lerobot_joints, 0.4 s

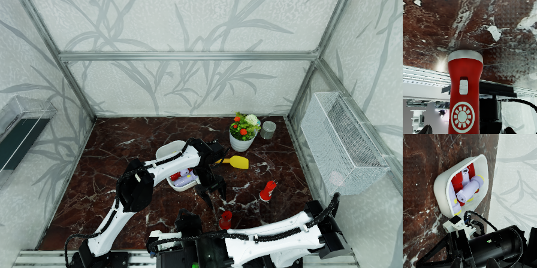R joints 99 80 66 -57 58 -18, 96 -5 236, 81 31 -50, 50 11 86, 19. L joints -51 138 122 -78 44 -84, 193 -120 99, -58 -38 -72, 56 -83 -2, 55. Camera -119 -62 880, 64 0 -77, 0 -100 -1
{"right_j1.pos": 99.2, "right_j2.pos": 79.9, "right_j3.pos": 65.6, "right_j4.pos": -57.1, "right_j5.pos": 58.0, "right_j6.pos": -17.6, "right_grip.pos": 20, "left_j1.pos": -50.5, "left_j2.pos": 138.2, "left_j3.pos": 121.6, "left_j4.pos": -78.4, "left_j5.pos": 43.9, "left_j6.pos": -83.8, "left_grip.pos": 59}

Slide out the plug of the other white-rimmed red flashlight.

{"right_j1.pos": 99.2, "right_j2.pos": 79.9, "right_j3.pos": 65.6, "right_j4.pos": -57.1, "right_j5.pos": 58.0, "right_j6.pos": -17.6, "right_grip.pos": 21, "left_j1.pos": -50.2, "left_j2.pos": 137.6, "left_j3.pos": 123.5, "left_j4.pos": -82.4, "left_j5.pos": 44.8, "left_j6.pos": -81.6, "left_grip.pos": 60}
